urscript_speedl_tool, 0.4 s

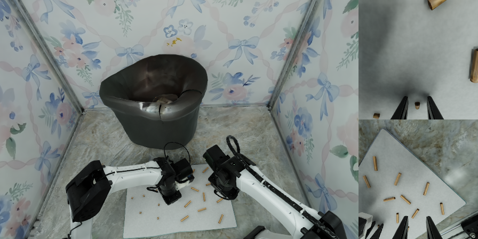R 130 756 310, 1 98 19, 71 12 -69, 24. L -75 856 314, 1 100 1, 52 0 -86, 25. Camera 876, -3 75 66, 100 4 0

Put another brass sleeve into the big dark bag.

speedl(in_tool([-0.008, 0.004, 0.093, -0.13, -0.15, 0.29]), a=5) # right
rq_move(186) # right
speedl(in_tool([0.001, 0.001, -0.001, 0.00, 0.01, 0.01]), a=5) # left
rq_move(187) # left
